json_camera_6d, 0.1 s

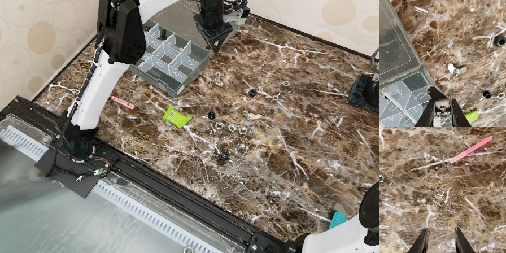R 428 -61 646, 20 9 98, 88 42 -22, 31. L 71 -239 767, 12 47 88, 50 73 -46, 19. Camera 696, 0 -45 -89
{"right": {"position": [0.428, -0.061, 0.646], "rotation": [0.426, -0.905, -0.005, 0.882, 0.417, -0.219], "gripper": 0.031}, "left": {"position": [0.071, -0.239, 0.767], "rotation": [0.857, -0.493, 0.149, 0.502, 0.734, -0.457], "gripper": 0.019}}

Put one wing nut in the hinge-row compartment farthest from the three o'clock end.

{"right": {"position": [0.428, -0.061, 0.646], "rotation": [0.426, -0.905, -0.005, 0.882, 0.417, -0.218], "gripper": 0.031}, "left": {"position": [0.025, -0.272, 0.767], "rotation": [0.560, -0.764, 0.320, 0.824, 0.475, -0.309], "gripper": 0.007}}
